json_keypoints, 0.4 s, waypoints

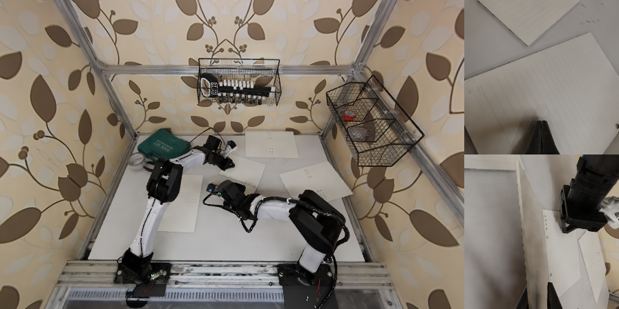R 323 -25 86, 77 16 -61, 62 -35 70, 14. L 500 -30 17, 19 -68 -71, -76 -56 33, 0. Camera -142 -38 884, 64 1 -77, 1 -100 -1
{"right": {"points": [229.7, -44.9, 158.9, 311.9, -19.4, 73.6, 333.4, -31.5, 97.6]}, "left": {"points": [476.5, 52.1, 102.2, 492.0, -35.1, 20.7, 507.2, -24.0, 14.1]}}

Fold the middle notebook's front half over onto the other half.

{"right": {"points": [229.4, -45.6, 158.6, 316.9, -23.1, 78.9, 329.2, -30.3, 92.9]}, "left": {"points": [470.1, 53.7, 98.0, 483.1, -32.6, 15.0, 498.0, -21.3, 8.0]}}
